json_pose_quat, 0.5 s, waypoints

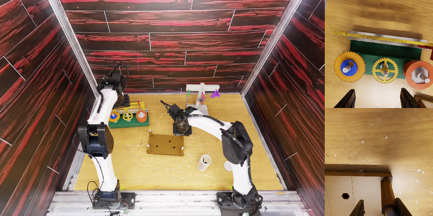R 334 -43 77, 17 0 -99, -6 -100 -1, 40. L 455 305 195, 34 9 -94, 20 -98 -2, 55. Camera -124 62 885, 63 0 -77, 0 -100 -1
{"right": {"position": [0.334, -0.043, 0.077], "rotation": [0.004, -0.996, 0.028, -0.083], "gripper": 0.040}, "left": {"position": [0.455, 0.305, 0.195], "rotation": [0.027, -0.979, -0.100, -0.178], "gripper": 0.055}}

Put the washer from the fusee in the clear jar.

{"right": {"position": [0.335, -0.050, 0.121], "rotation": [0.000, -0.996, 0.038, -0.085]}, "left": {"position": [0.452, 0.357, 0.161], "rotation": [0.017, -0.986, -0.119, -0.114]}}
